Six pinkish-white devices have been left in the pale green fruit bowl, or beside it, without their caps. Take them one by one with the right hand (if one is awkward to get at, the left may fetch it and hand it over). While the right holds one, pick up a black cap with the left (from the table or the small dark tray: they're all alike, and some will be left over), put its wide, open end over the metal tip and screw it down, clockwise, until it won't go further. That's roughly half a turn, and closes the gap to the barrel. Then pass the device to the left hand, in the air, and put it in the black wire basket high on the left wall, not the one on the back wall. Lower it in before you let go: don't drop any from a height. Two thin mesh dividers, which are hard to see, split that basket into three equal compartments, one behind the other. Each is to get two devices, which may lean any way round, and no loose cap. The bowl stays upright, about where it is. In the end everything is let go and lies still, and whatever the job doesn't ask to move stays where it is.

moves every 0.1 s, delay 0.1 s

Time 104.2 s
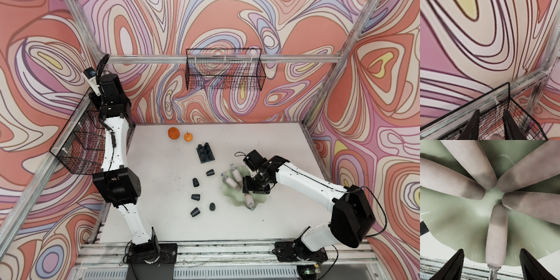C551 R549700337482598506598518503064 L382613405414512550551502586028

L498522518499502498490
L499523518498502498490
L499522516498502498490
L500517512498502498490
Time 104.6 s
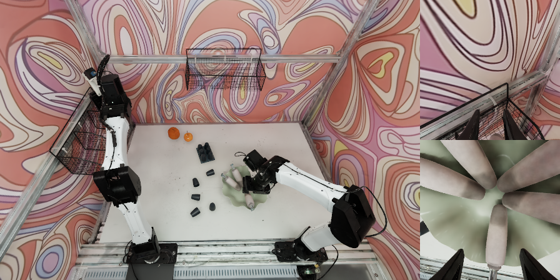C551 R549700337482598506598518503064 L381616408414513550550501586028

L501508506
L502500502
L501497500
L501498499
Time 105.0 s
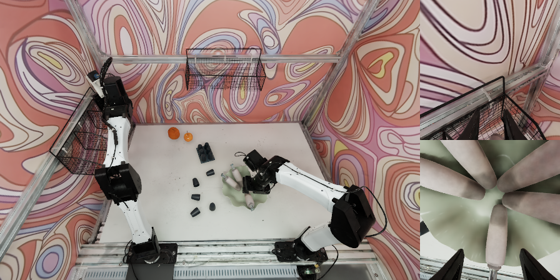C551 R549700337482598506598518503064 L382619410415515551552501586028

L501497499
L501498499
L500498498
L500498498
L500498499
L500497498
L500497498
R500508498497501498486 L502493498502497501490
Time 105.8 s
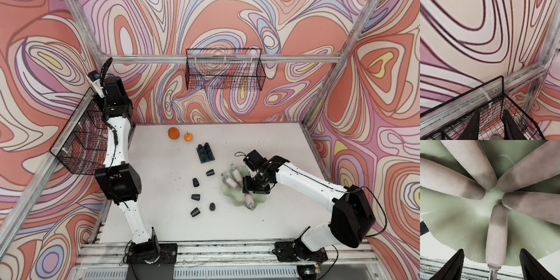C551 R549700337482598506598518503061 L382619410415515551552501585028

R499517497494502496486 L503490497504494502490
R498524498492501494492 L504493496505489502490
R496527500491501494500 L504497496505485503490
R498526500491501494500 L508504500504483503490
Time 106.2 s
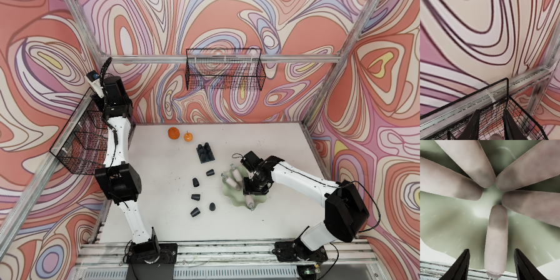C551 R548706337487599500599513502051 L381617408411512545545500589028

R499525499492501494500 L510511504503483503490
R503526495491501493500 L512521505499485503490
R505528492490501492500 L513526503496486504490
R505522492492501494500 L514522499497487504490
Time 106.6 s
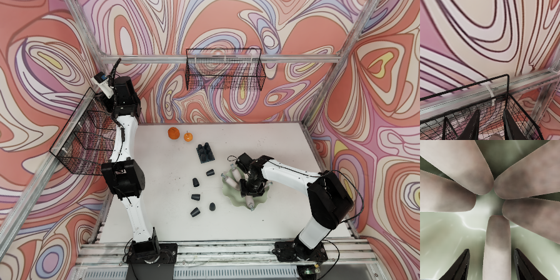C551 R548714337493599492600507501051 L384621409406508533534500594028

R505515493494501496500 L516521499497488503490
R504507494496500497500 L517521500497489503490
R504504494496500498500 L518522501496489503490
R504504494496501498500 L516523502495491502490
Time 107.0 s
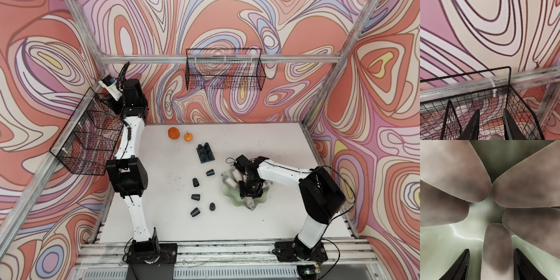C551 R548716337494599490600506501051 L389625408403505524524499597028

R504504494496501498500 L514522504494493502490
R505504494497501497500 L509520504493496501490
R505503494497500498500 L507518504493498501490
R504502494497500498500 L503514503494498500522
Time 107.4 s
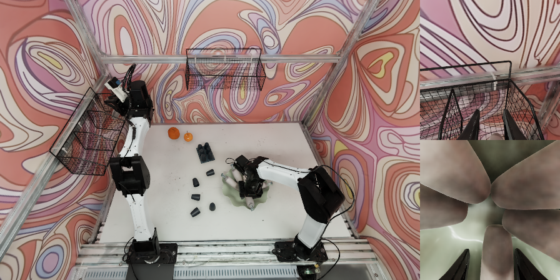C551 R548717336495599489600505501051 L391626408402503520520498598028

R504501495 L501510502496499500522
R503501496 L501510502495499499519
R502501498 L502510502495499499500
L508502503493500499500
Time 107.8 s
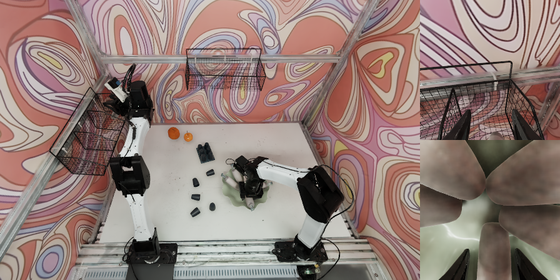C551 R549717335497599487600504501051 L391626408402503520520497598048

L514493504491501500500
L531476498492510500500
L549469495492519500500
L573473488495531500500
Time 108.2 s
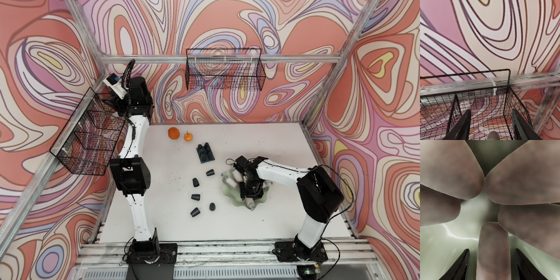C551 R549717335497599487600503501051 L399619408405504530530498595048

L587469479501538499500
L588493467504541492500
L585515463506541485500
L576546460502538476507
